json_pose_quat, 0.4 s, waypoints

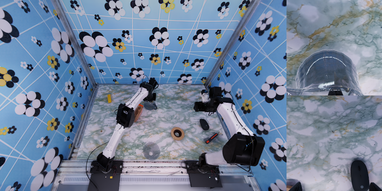R 344 -342 177, 42 0 -91, -1 -100 -1, 80. L 488 8 77, 26 -17 -95, -15 -98 14, 2. Camera -113 70 895, 62 0 -78, 0 -100 0
{"right": {"position": [0.344, -0.342, 0.177], "rotation": [0.002, -0.976, 0.008, -0.217], "gripper": 0.080}, "left": {"position": [0.488, 0.008, 0.077], "rotation": [0.079, 0.986, -0.063, 0.136], "gripper": 0.002}}

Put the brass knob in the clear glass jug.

{"right": {"position": [0.343, -0.342, 0.176], "rotation": [0.001, -0.976, 0.008, -0.216]}, "left": {"position": [0.489, 0.009, 0.070], "rotation": [0.077, 0.987, -0.059, 0.130], "gripper": 0.000}}
